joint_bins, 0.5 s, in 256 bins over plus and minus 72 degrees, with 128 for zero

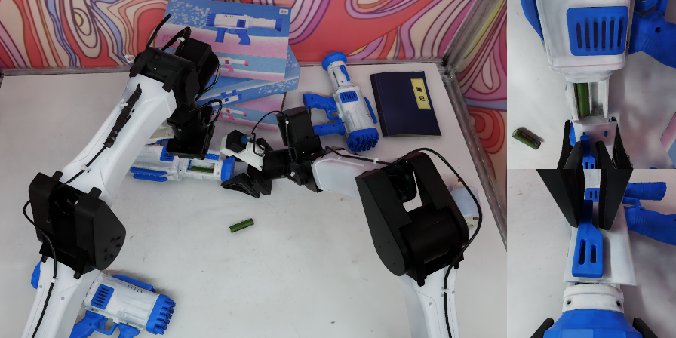R joints 23 134 82 5 -48 -39, 444 10 28, 14 86 -49, 99 -16 1, 59. L joints -27 148 150 -86 7 -105, 449 63 97, 3 -14 -99, 98 -19 5, 11. Camera 20 -17 795, 49 -3 -87, -3 -100 2

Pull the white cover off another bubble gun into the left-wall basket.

128 128 128 128 128 128 49 128 128 129 127 128 128 0
